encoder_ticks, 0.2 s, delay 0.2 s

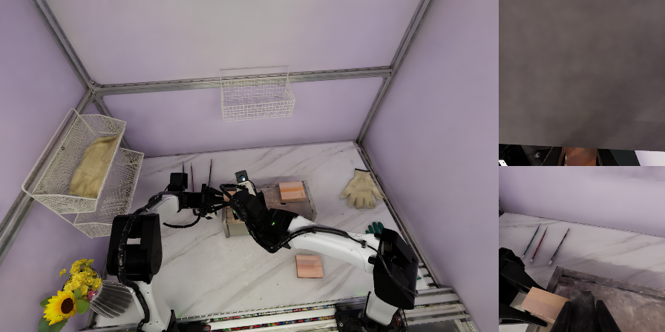R joints 55 103 81 -10 38 19, 367 58 230, 88 21 -43, 25 -97 4, 22. L joints -4 114 71 -18 88 -120, 374 112 174, -6 -100 -3, 100 -6 -2, 21. Camera -50 55 882, 63 -4 -78, -8 -100 -2
2673,3223,2965,1935,2478,2264,22,2002,3349,2858,1841,3050,683,21

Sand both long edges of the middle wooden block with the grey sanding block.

2714,3348,3109,1902,2496,2297,0,2002,3349,2859,1840,3049,683,0
